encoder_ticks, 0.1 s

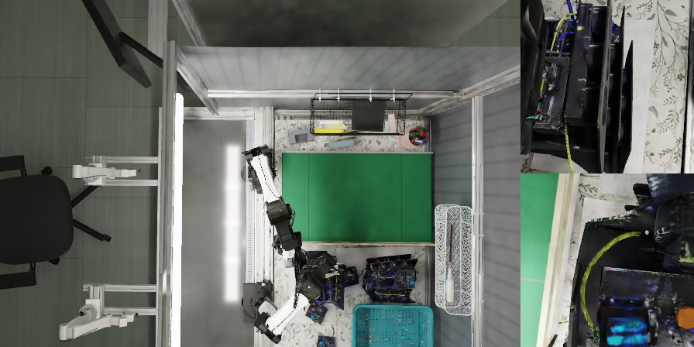R joints 48 91 101 -85 12 39, 233 -86 262, 29 6 -95, 16 -99 -1, 51. L joints -70 73 88 -56 1 14, 113 -22 349, 24 -72 -65, -97 -17 -17, 40. Camera 19 247 1993, -2 3 -100, 100 0 -2
2593,3087,3192,1082,2181,2494,51,1248,2881,3051,1409,2062,2202,40

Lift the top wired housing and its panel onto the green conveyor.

2588,3063,3146,1107,2190,2498,52,1248,2881,3050,1409,2062,2202,39
